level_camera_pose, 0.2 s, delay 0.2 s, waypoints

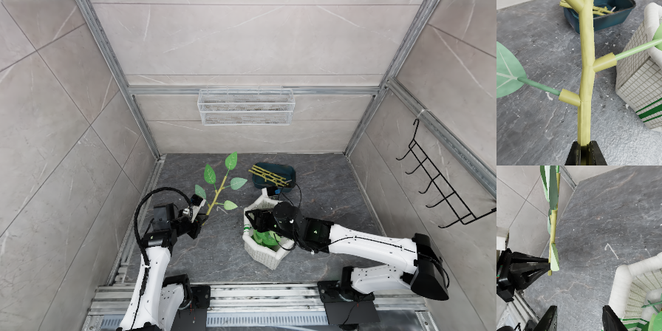R 19 662 345, -71 44 55, 69 60 41, 37. L -168 735 365, 54 59 61, 79 -9 -61, 8. Camera 902, 1 76 65, 100 -1 0
R505666336429544555569560541037 L458684341554559561579491439008

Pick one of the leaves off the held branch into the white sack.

R498663340428527563556577531038 L458683341554559561579492439000
